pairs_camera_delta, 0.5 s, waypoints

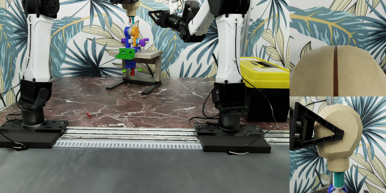R 40 -368 1034, -80 -46 39, 54 -27 80, 44. L -67 -445 1068, 43 -13 89, 90 14 -42, 72. Camera 354, 0 -95 -32

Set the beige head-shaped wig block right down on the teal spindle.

R: rotation rx=+0.0 ry=+0.0 rz=-0.1 | L: position x=+0 y=+15 z=+2 rotation rx=-2.7 ry=-0.2 rz=+1.8 grip=+18
